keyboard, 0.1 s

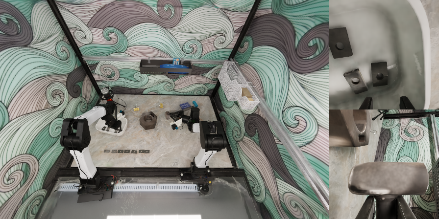R 74 728 541, -87 19 45, -14 -98 15, 20. L -332 819 469, 16 99 -1, 90 -15 -40, 31. Camera 882, 2 77 63, 100 -3 0

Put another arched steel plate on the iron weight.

R> x20 L> f3 x1
